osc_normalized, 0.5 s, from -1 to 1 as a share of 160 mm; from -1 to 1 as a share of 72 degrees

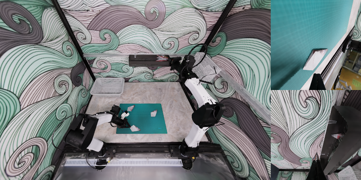R 588 -223 438, 96 30 -2, 0 -6 -100, 1. L 169 111 41, -18 -76 -63, -12 -62 78, 0. Camera -58 59 800, 65 0 -76, 0 -100 0

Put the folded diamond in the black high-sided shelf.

[0.233, 0.071, -0.037, -0.046, -0.001, 0.002, 1.00, 0.000, 0.000, 0.000, 0.000, 0.000, 0.000, 1.00]
